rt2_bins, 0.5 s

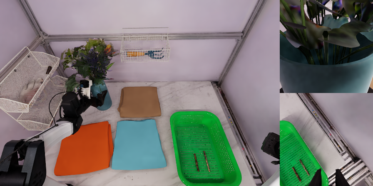R 161 -472 276, 46 -31 -83, -57 -82 -1, 19. L 473 228 235, 90 -42 -11, -42 -91 2, 80. Camera -51 -23 807, 66 4 -75, 2 -100 -3

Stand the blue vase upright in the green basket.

0 128 128 128 128 128 128 201 101 98 154 128 125 115 148
